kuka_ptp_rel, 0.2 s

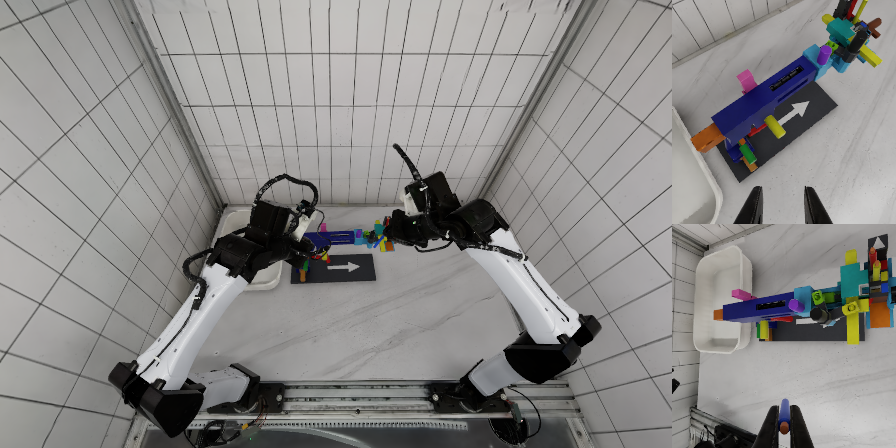R joints 33 90 111 -70 -6 43, 311 -73 352, 47 44 -76, 3 -87 -49, 6. L joints -26 73 84 -56 6 4, 299 136 317, 58 -41 -70, -57 -82 1, 21. Camera -120 61 893, 65 0 -76, 0 -100 0

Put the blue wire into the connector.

R: PTP_REL {A1 0.59, A2 2.59, A3 2.47, A4 -0.64, A5 5.64, A6 0.30}
R: GRIP(0.0)
L: PTP_REL {A1 4.20, A2 0.65, A3 0.04, A4 -0.21, A5 -0.28, A6 0.10}
L: GRIP(20.6)
